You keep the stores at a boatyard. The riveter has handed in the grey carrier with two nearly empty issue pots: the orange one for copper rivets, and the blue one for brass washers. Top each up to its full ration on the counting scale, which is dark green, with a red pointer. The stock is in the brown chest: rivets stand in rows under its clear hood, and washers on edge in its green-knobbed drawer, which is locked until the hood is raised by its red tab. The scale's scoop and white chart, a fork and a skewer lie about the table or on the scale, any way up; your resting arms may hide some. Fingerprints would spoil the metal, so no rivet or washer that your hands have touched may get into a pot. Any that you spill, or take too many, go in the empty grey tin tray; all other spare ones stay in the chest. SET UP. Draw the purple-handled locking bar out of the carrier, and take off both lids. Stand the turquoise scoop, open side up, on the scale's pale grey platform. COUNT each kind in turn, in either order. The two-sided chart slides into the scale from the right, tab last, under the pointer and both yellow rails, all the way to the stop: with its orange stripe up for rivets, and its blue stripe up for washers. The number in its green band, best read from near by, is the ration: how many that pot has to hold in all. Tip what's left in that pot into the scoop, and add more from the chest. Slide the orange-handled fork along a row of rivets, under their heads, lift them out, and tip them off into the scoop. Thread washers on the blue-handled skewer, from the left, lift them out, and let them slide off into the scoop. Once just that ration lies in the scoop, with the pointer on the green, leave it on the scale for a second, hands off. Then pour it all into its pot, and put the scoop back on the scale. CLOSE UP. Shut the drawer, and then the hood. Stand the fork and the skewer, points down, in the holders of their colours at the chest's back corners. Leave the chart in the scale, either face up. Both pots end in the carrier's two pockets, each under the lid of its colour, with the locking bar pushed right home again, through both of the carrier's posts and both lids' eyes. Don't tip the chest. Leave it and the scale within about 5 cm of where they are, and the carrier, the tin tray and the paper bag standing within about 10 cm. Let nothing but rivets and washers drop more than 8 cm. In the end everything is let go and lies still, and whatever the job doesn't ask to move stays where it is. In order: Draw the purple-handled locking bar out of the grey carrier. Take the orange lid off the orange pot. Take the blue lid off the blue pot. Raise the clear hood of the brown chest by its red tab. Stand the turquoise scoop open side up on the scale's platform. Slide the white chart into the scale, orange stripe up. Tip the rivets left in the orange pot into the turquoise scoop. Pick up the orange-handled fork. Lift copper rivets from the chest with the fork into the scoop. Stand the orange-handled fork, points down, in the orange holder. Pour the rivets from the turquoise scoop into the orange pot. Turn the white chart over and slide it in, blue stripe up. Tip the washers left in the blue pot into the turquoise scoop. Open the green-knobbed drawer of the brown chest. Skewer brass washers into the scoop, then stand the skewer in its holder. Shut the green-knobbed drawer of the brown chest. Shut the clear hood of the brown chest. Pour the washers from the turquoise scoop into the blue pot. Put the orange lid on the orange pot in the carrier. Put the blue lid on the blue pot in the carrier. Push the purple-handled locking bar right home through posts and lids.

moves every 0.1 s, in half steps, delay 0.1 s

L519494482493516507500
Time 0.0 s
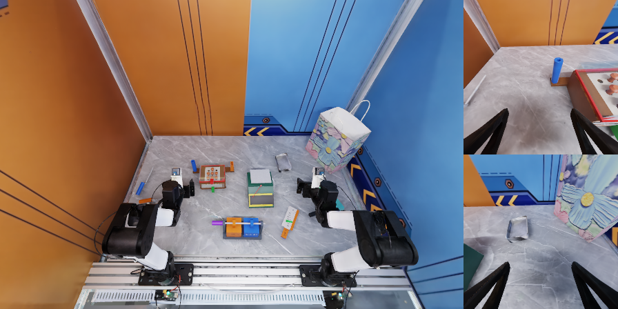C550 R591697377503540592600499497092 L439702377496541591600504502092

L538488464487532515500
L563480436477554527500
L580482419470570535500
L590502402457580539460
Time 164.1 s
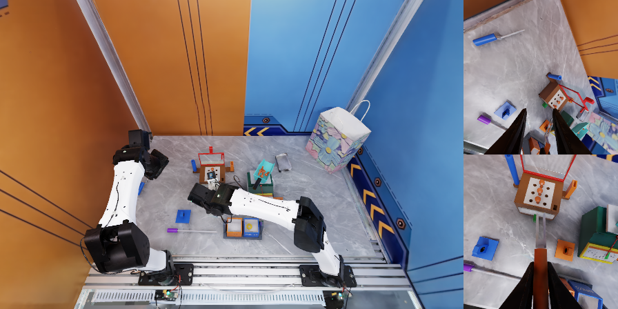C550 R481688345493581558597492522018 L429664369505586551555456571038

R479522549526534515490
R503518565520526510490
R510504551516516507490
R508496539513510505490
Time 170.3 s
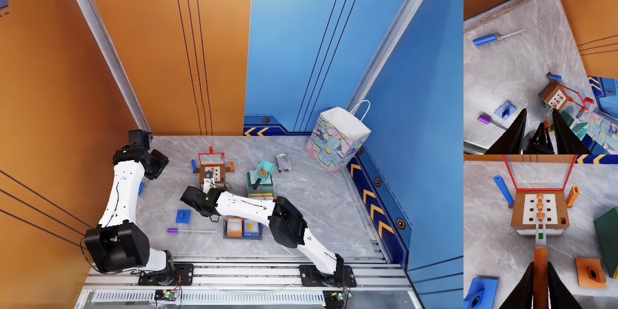C550 R476698358498572569600498504018 L429664369505586551555456571038

R498496500
hold
hold
hold
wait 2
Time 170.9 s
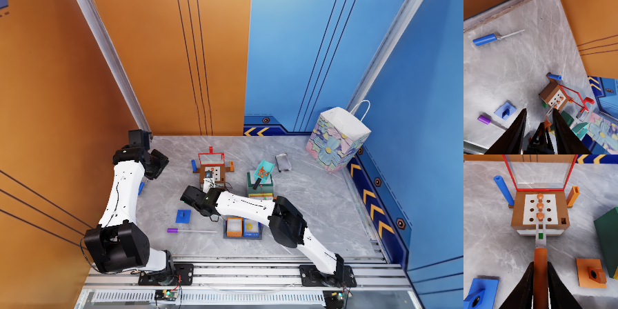C550 R476698358498572569600499504018 L429664369505586551555456571038

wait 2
R497494496506500501490
R495490495510500500490
R495490495510500500490
R500490500510500500490
R500492498508500500490
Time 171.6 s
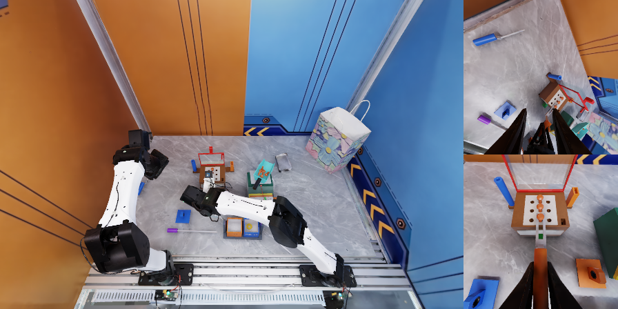C550 R476698358498572569600499504018 L429664369505586551555456571038

R499494496508500500490
R501492496508500500490
R501492496506500501490
R501488496
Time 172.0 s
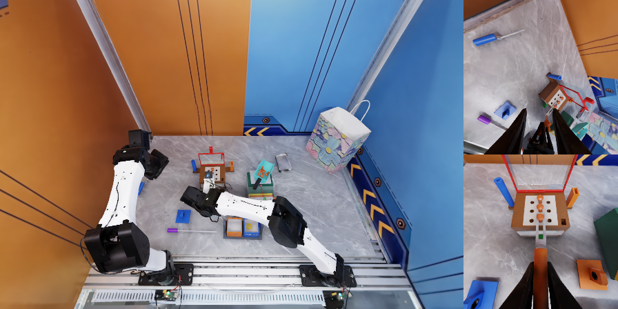C550 R476698358498571571600498504018 L429664369505586551555456571038

R500486498
R500486500
R500484498
R500484498
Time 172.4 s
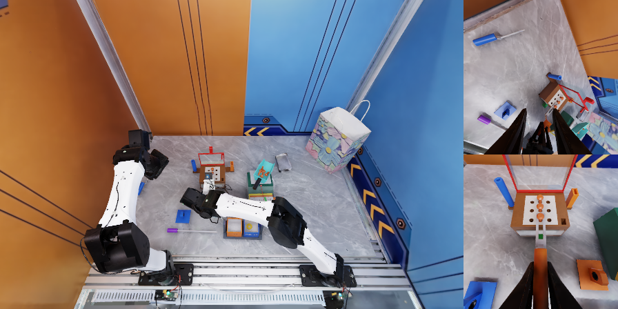C550 R476699358499570572600498504018 L429664369505586551555456571038

R500486498
R500486500
R500492500
hold
hold
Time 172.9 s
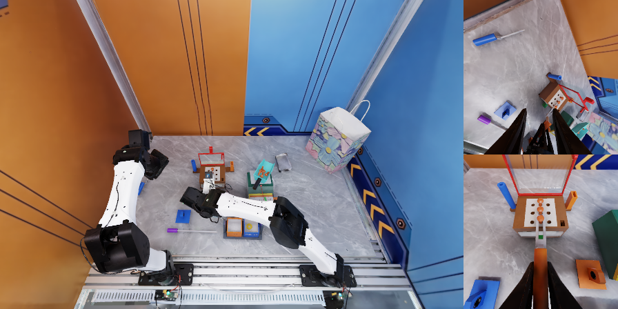C550 R476697358498569572600499504018 L429664369505586551555456571038

hold
R500490500510500498490
R500478498518500498490
R500464500529500500490
R498450502535502503490
R496454509530502506490
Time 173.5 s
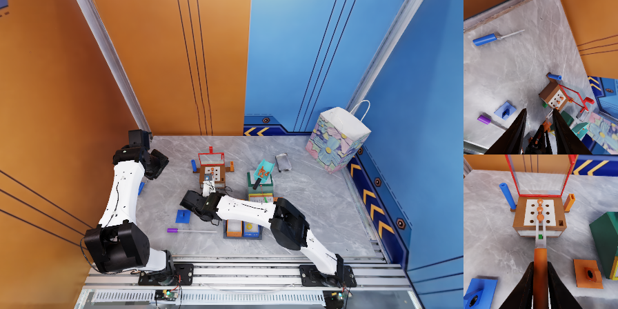C550 R476696356498565576600496505018 L429664369505586551555456571038

R495464513522504508490
R496478513513504505490
R498486513509504504490
R500490510507502503490
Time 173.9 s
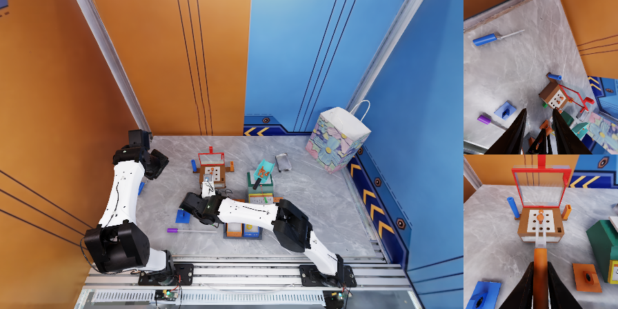C550 R476691357497558581600498505018 L429664369505586551555456571038

R500492508507502503490
R499494506
R501494504
R501494504
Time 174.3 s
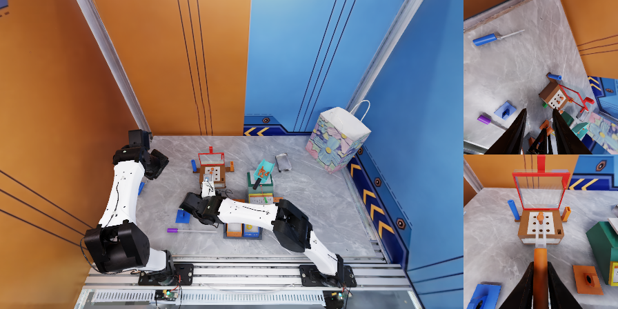C550 R475691357497556583600498505018 L429664369505586551555456571038

hold
hold
hold
hold
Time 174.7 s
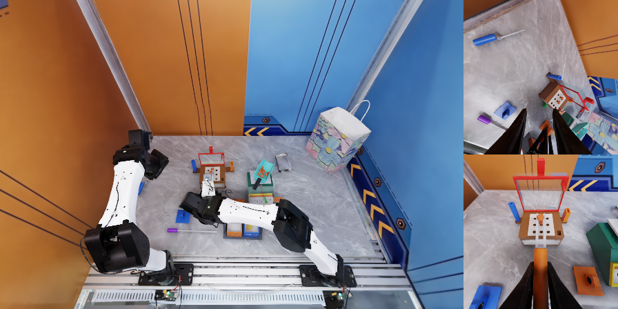C550 R475690358497556583600499504018 L429664369505586551555456571038

hold
R526494507498496500490
R550488514496492501490
R582472520495484503490
R592458530494478509490
R595454526496470511490
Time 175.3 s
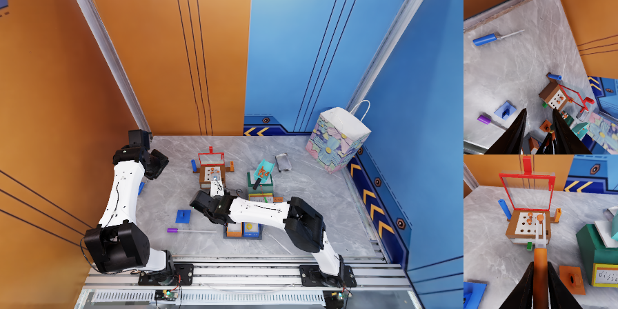C550 R487689358497557582600495507018 L429664369505586551555456571038

R586456519498460513490
R575462509500450510490
R570464504502444508490
R567460501504440507490
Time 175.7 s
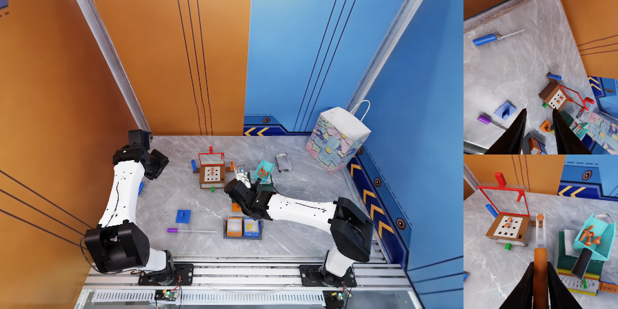C550 R510682361485558580598498520017 L429664369505586551555456571038

R567458497504436507490
R570466492503436505490
R571476490501436504490
R571496488498438500490
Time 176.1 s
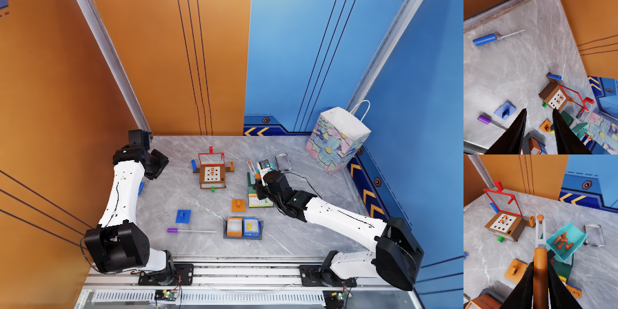C550 R530675362468556577592499539018 L429664369505586551555456571038

R573510485496438499490
R570526484496440499490
R570534482496440499490
R545530481496444503490
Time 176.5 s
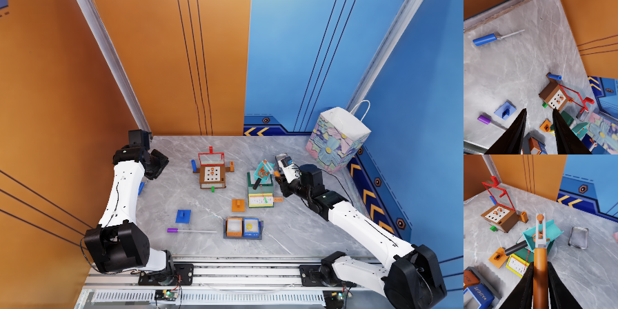C550 R551675364458556572585497552018 L429664369505586551555456571038

R525522481497448505490
R492512479498456509490
R474510481498464509490
R466510484496472509490
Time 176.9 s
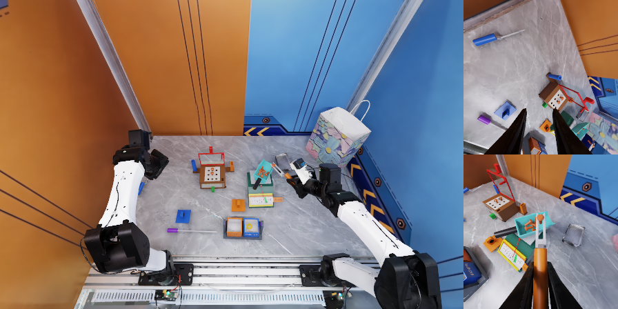C550 R560677364450557566577495563018 L429664369505586551555456571038

R471510489494480509490
R476512491492484510490
R478512492492486510490
R480508494493488507490
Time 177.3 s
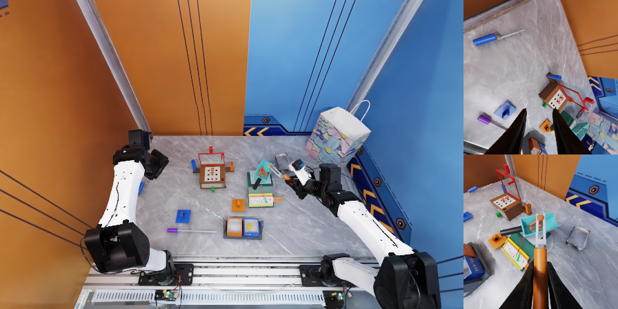C550 R559677363446556562573496568018 L429664369505586551555456571038

R485502495497492507490
R489496498499494504490
R496494501
R498496502
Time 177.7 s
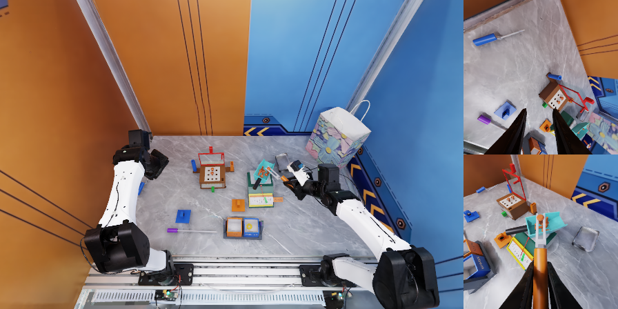C550 R557679362442556558571499571018 L429664369505586551555456571038

R500494502
R501494504
R501494504
R501494504
R501494504
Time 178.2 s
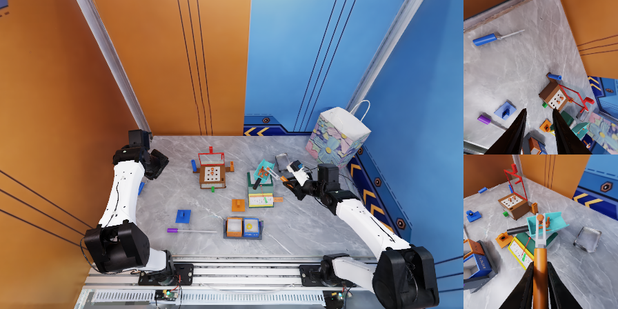C550 R556678362441556558570500571018 L429664369505586551555456571038

R502498502
hold
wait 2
R498498500489500488490
R496496501479500476490
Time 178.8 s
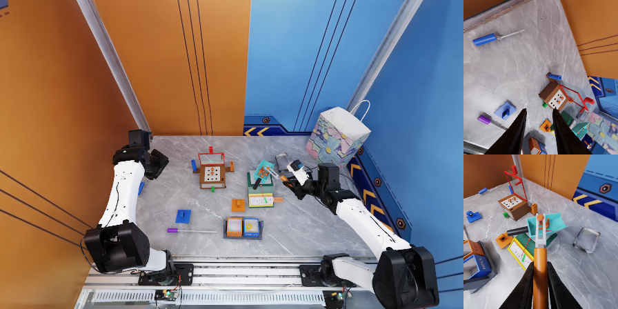C550 R556678362441556558570500571018 L429664369505586551555456571038

R495490503469500466490
R497498495462500461490
R504510487457502458490
R508518480455504458490
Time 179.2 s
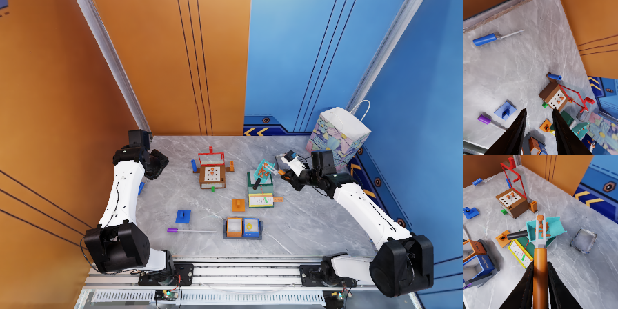C550 R553672366448569551569497573018 L429664369505586551555456571038

R510520480458504462490
R512518479462504465490
R512516479467504468490
R510514480470504471490
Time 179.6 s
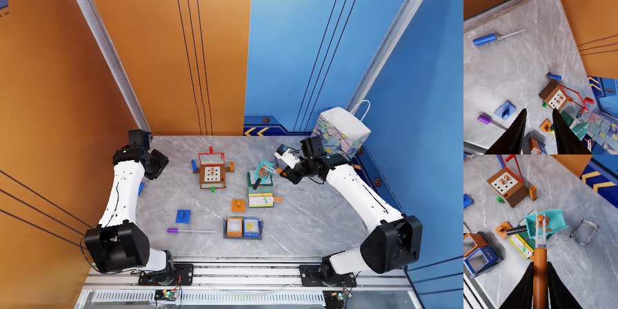C550 R552670367461583539568498573018 L429664369505586551555456571038

R507512482473504475490
R507512484475504477490
R505512487475504477490
R505510487475504478490
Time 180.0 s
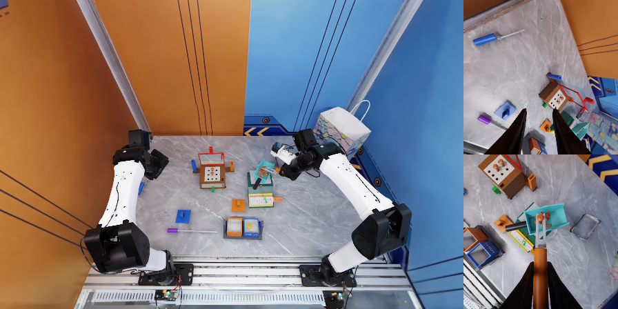C550 R551669367470590531568498573018 L429664369505586551555456571038

R506508489475504478490
R505508487475504478490
R505508485475504477490
R505508483475504477490
